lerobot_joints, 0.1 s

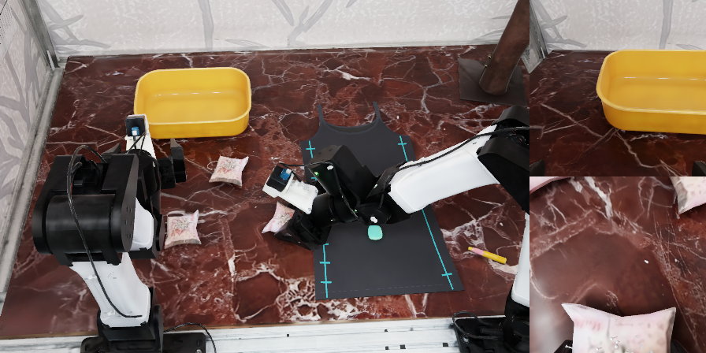R joints 54 105 47 9 -9 -10, 237 56 23, 27 62 -73, 92 -40 0, 62. L joints -1 89 12 63 -6 -1, 363 314 101, 97 8 -23, 8 -100 -1, 93. Camera -315 130 883, 61 -3 -79, -5 -100 0
{"right_j1.pos": 53.5, "right_j2.pos": 104.9, "right_j3.pos": 47.5, "right_j4.pos": 9.0, "right_j5.pos": -9.1, "right_j6.pos": -9.8, "right_grip.pos": 66, "left_j1.pos": -0.8, "left_j2.pos": 88.6, "left_j3.pos": 11.8, "left_j4.pos": 63.4, "left_j5.pos": -6.0, "left_j6.pos": -0.8, "left_grip.pos": 100}

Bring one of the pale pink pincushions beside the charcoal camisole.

{"right_j1.pos": 53.6, "right_j2.pos": 105.9, "right_j3.pos": 46.9, "right_j4.pos": 10.3, "right_j5.pos": -8.9, "right_j6.pos": -9.7, "right_grip.pos": 45, "left_j1.pos": -2.3, "left_j2.pos": 85.5, "left_j3.pos": 12.3, "left_j4.pos": 58.3, "left_j5.pos": -7.9, "left_j6.pos": -2.4, "left_grip.pos": 100}
